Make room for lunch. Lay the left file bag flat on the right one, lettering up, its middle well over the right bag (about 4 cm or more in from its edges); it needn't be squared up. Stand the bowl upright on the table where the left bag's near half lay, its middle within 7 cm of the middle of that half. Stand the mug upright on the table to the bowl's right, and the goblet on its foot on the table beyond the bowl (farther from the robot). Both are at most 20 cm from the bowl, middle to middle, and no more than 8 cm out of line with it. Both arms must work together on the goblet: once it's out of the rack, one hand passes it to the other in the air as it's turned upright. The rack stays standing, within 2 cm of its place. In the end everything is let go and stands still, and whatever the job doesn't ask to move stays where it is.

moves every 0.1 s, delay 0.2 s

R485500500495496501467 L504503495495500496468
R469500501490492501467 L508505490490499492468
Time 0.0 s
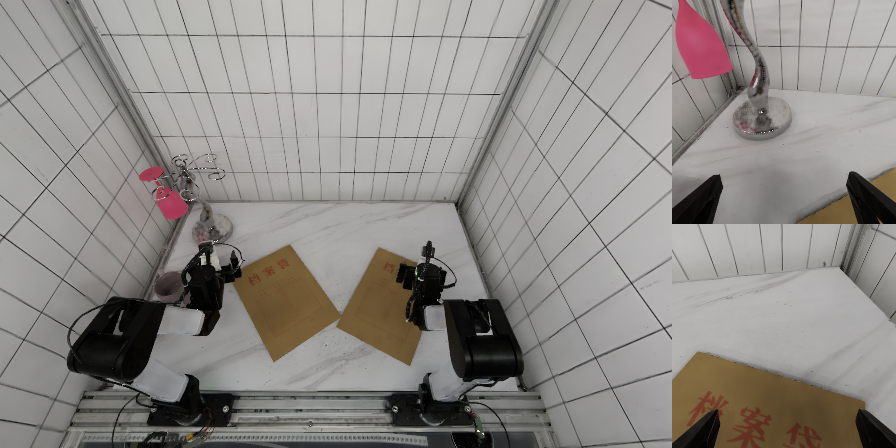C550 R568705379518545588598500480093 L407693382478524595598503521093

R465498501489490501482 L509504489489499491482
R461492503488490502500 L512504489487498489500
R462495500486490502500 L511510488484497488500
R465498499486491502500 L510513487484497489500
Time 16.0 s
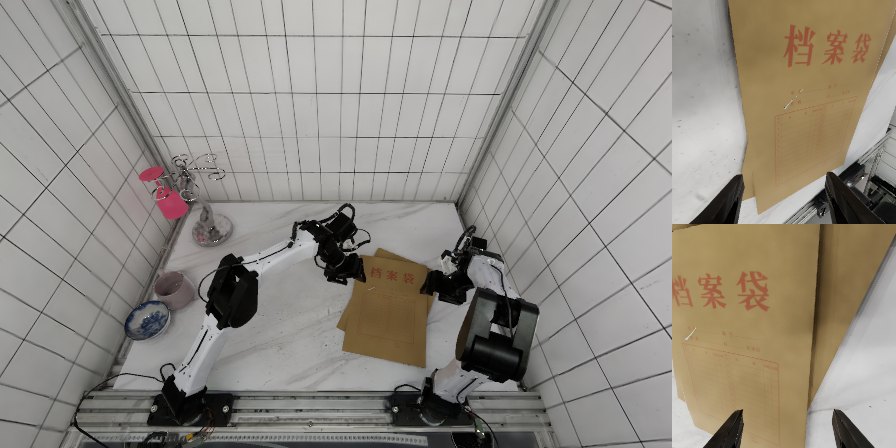C550 R572706353469593518592535482060 L514704364550586488584449484061

L502499501
L502498501
L502499501
L502499501
L502498501
L501499501
L501499501
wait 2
L485497501501499501486
L470494501501498502486
L457492500501497504492
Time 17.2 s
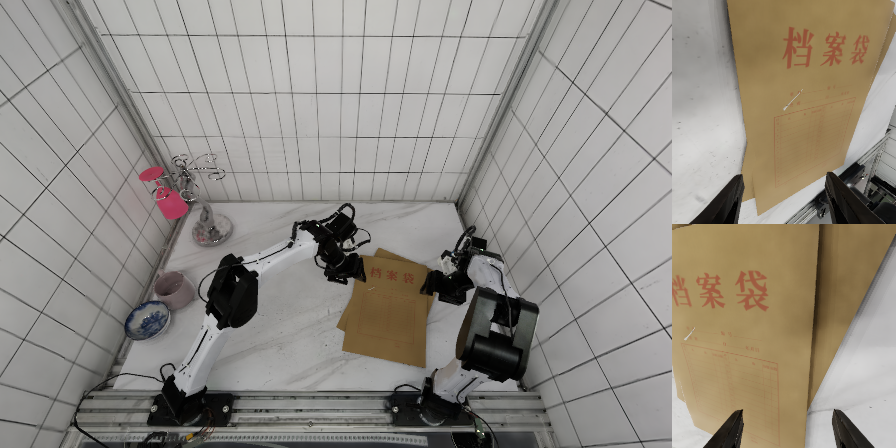C550 R572707353469593518592535481060 L514704364550586489584449484058

L462490503502497503500
L462491503503498503500
L461495499502499504500
L454498497501499506500
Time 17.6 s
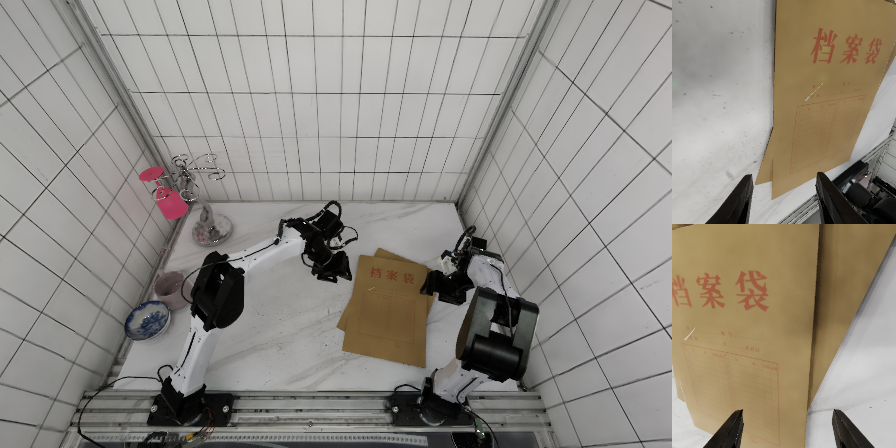C550 R572707353468593518592535481060 L504702365548587491586451487047

L462498499501499505500
L460496498501499505500
L458497495500499505500
L451498493499499506500
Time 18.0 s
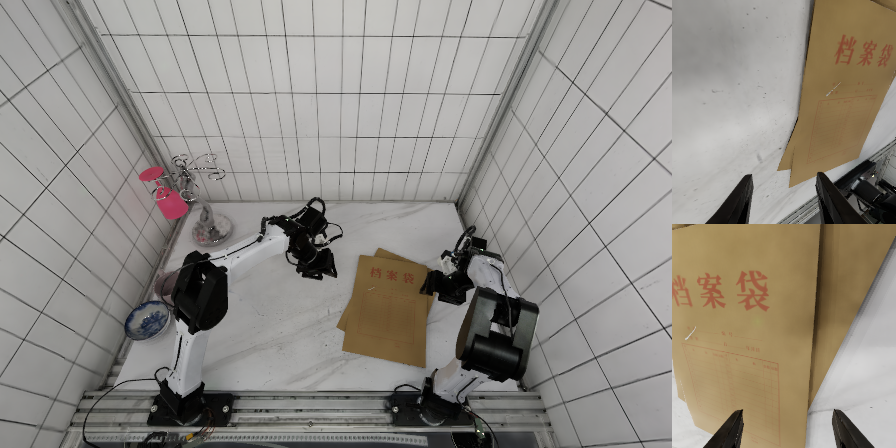C550 R572707353468593518592535482060 L493699366546589494588454489047

L459498495499499506500
L459499495500499506500
L458500493499499506500
L451501491498499507500
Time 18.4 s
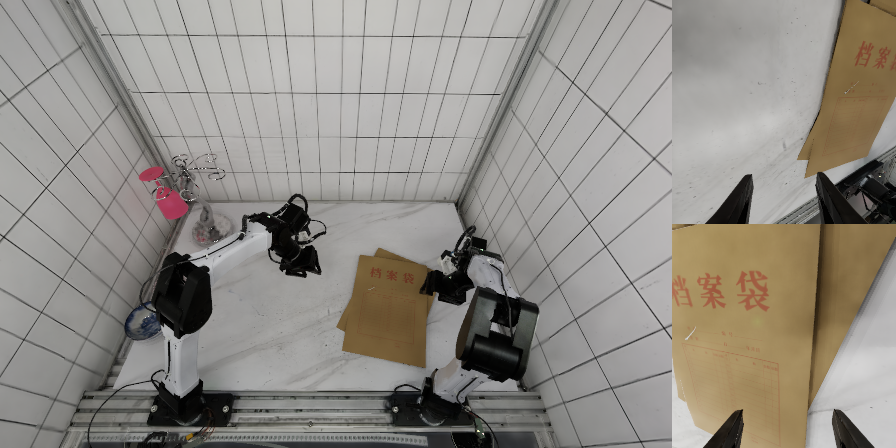C550 R572707353468593518592535482060 L481697367543590497590457492047

L459500493499499506500
L458500493499499506500
L457502491498500506500
L452502490498500507500
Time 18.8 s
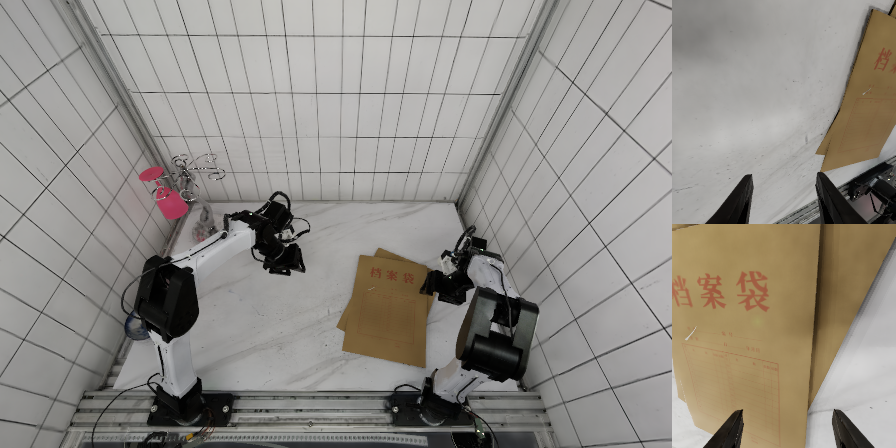C550 R572707353468593518592535482060 L468695367540592500592460495047

L459502491498500506500
L460502490498500506500
L459503489498500506500
L453504488497499507500
